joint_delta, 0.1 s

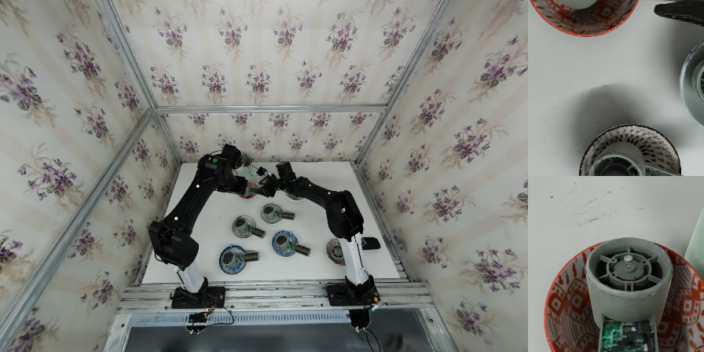R joints 29 128 97 -9 -33 -24, 459 67 125, 28 79 -54, 94 -35 -1, 49. L joints -21 100 106 -77 3 -8, 351 159 247, 29 -16 -94, -25 -96 9, 59. Camera -122 58 896, 65 -2 -76, -2 -100 1

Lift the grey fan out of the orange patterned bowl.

R501509503507504502501 L500500500500500500501
